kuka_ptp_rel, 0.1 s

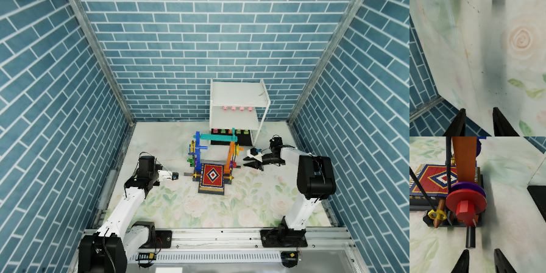R joints -3 108 64 -36 -61 -85, 353 -175 83, 12 87 -47, 99 -10 8, 30. L joints -4 60 34 -24 -1 91, 291 287 108, 65 -3 -76, -75 7 -65, 32. Camera -122 58 892, 63 -1 -78, -1 -100 0

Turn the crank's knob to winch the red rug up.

R: PTP_REL {A1 0.02, A2 0.07, A3 0.11, A4 -0.26, A5 0.02, A6 -0.11}
R: GRIP(28.9)
L: PTP_REL {A1 0.10, A2 -0.09, A3 -0.03, A4 -0.07, A5 0.33, A6 0.07}
L: GRIP(32.9)
